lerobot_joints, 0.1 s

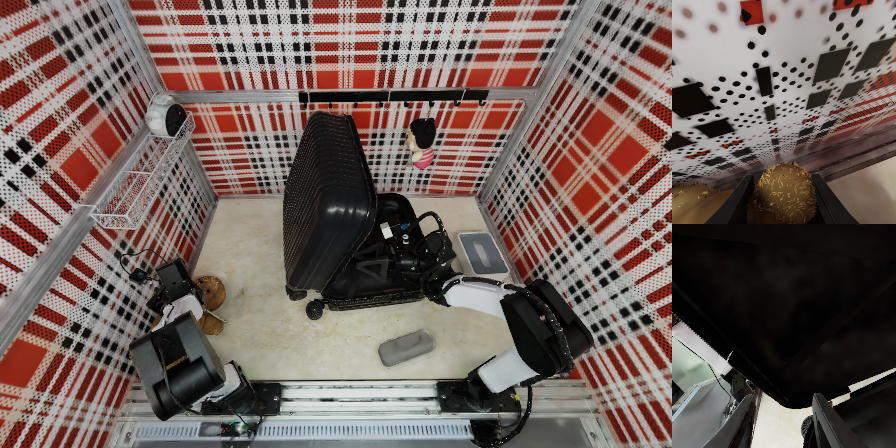R joints 27 90 38 57 -63 29, 266 -5 261, 1 100 6, 91 1 -41, 45. L joints 34 77 32 5 -30 -23, 242 567 117, 26 78 -56, 95 -32 -1, 40. Camera -121 55 878, 64 0 -77, -1 -100 -1
{"right_j1.pos": 27.0, "right_j2.pos": 89.5, "right_j3.pos": 38.4, "right_j4.pos": 57.0, "right_j5.pos": -62.9, "right_j6.pos": 28.6, "right_grip.pos": 49, "left_j1.pos": 34.1, "left_j2.pos": 77.5, "left_j3.pos": 32.1, "left_j4.pos": 4.8, "left_j5.pos": -30.0, "left_j6.pos": -23.5, "left_grip.pos": 44}

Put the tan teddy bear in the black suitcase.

{"right_j1.pos": 30.3, "right_j2.pos": 97.7, "right_j3.pos": 38.7, "right_j4.pos": 80.5, "right_j5.pos": -63.6, "right_j6.pos": 24.8, "right_grip.pos": 48, "left_j1.pos": 34.0, "left_j2.pos": 77.7, "left_j3.pos": 31.7, "left_j4.pos": 3.8, "left_j5.pos": -29.8, "left_j6.pos": -24.1, "left_grip.pos": 0}
